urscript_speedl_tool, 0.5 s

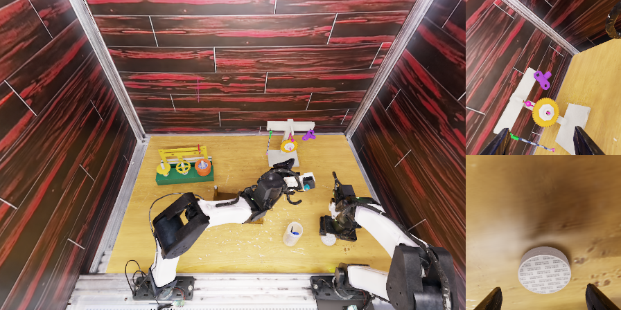R 369 842 292, -1 100 0, 98 1 -19, 75. L 216 644 465, 65 8 76, 41 80 -44, 54. Camera 885, -1 77 63, 100 1 0

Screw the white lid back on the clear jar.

speedl(in_tool([0.000, 0.000, 0.000, 0.00, 0.00, 0.00]), a=5) # right
rq_move(53) # right
speedl(in_tool([0.062, 0.024, -0.131, 0.05, -0.03, -0.40]), a=5) # left
rq_move(68) # left
